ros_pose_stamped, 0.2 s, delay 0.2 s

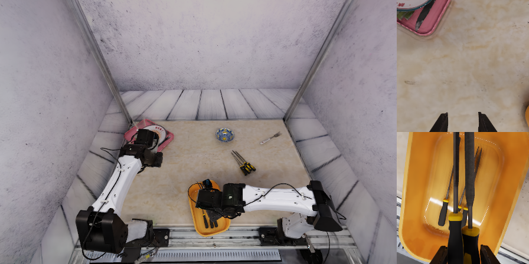R 85 -3 133, 21 12 -97, 45 -89 -2, 29. L 293 273 187, 40 -4 -92, -12 -99 0, 28. Camera -133 60 888, 66 1 -75, -1 -100 -1
right_pose: {position: {x: 0.0854, y: -0.0029, z: 0.1330}, orientation: {x: -0.966, y: -0.229, z: -0.115, w: 0.036}}
right_gripper: {position: 0.0291}
left_pose: {position: {x: 0.2929, y: 0.2732, z: 0.1867}, orientation: {x: 0.977, y: -0.057, z: 0.206, w: 0.010}}
left_gripper: {position: 0.0284}

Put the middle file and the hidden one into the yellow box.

right_pose: {position: {x: 0.0629, y: 0.0217, z: 0.0870}, orientation: {x: -0.970, y: -0.205, z: -0.125, w: 0.022}}
right_gripper: {position: 0.0000}
left_pose: {position: {x: 0.2928, y: 0.2732, z: 0.1866}, orientation: {x: 0.977, y: -0.057, z: 0.206, w: 0.011}}
left_gripper: {position: 0.0291}
